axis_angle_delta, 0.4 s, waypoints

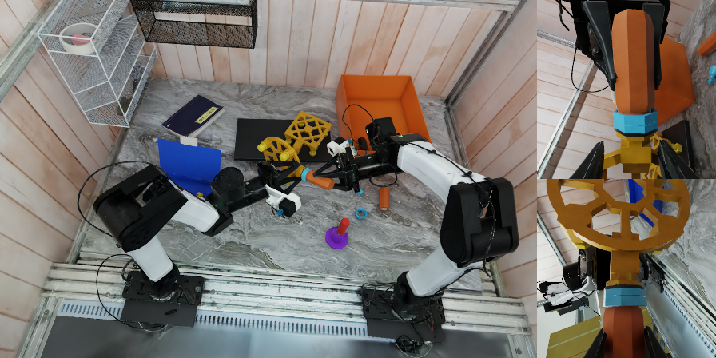R 251 -70 198, -19 95 -27, -17 -30 -94, 28. L 271 -11 182, 51 -86 2, -27 -18 -94, 41. Camera -186 33 894, 52 3 -85, 7 -100 1

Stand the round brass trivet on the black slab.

right position: 0.1 0.1 0.0; rotation: 0.53 -0.82 0.21 1.6; gripper: 0.0
left position: -2.4 5.5 0.0; rotation: 0.45 0.86 0.25 0.9; gripper: 3.6
